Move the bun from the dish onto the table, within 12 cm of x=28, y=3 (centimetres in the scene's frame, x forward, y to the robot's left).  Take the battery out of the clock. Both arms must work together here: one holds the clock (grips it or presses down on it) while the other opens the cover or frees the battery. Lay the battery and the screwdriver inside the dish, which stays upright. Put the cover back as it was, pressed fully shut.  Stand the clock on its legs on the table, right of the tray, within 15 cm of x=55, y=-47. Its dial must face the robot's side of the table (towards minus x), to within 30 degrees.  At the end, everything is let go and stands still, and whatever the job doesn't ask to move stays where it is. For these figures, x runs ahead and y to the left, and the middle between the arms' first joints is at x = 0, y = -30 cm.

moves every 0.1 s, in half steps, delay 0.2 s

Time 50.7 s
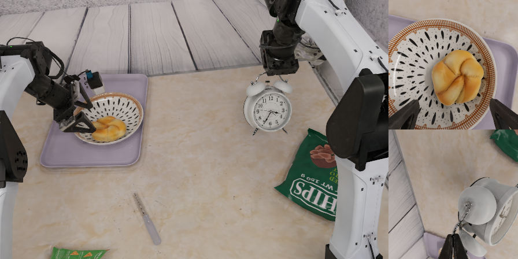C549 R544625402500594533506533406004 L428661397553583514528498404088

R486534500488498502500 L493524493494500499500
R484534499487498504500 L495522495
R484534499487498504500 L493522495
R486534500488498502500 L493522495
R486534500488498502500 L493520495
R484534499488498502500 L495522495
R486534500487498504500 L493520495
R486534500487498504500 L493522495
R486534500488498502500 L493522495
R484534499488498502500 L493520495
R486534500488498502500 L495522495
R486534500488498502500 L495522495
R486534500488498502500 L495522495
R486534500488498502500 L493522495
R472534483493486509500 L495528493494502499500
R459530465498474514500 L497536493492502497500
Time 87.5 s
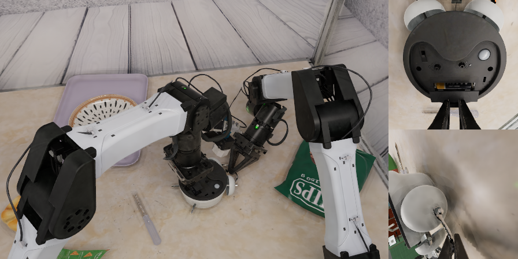C549 R521676364446566448551575542005 L495661347502600499554498416010

L496472497
L498480498
L498490498
L498492498
L498494498
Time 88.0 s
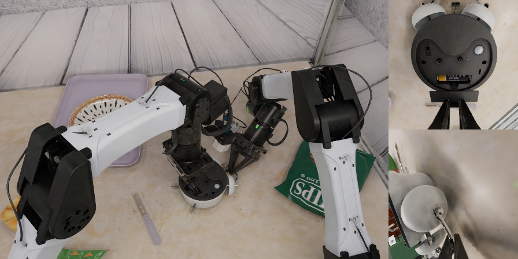C549 R521676364446566448551575542005 L495657347502600499554498416010

L500494500
L500494500
L500494500
L500494500
L500494500
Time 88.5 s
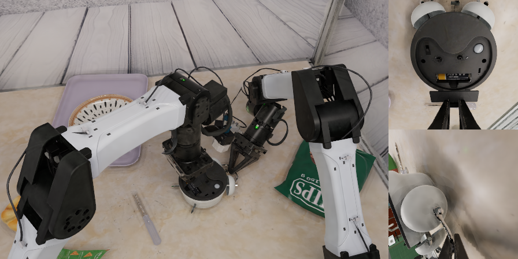C549 R521676364446566448551575543005 L494657346502600498554497416010

L500494500
L500494500
L502496500
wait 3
L480488487
L460476473
L436474468498490502500
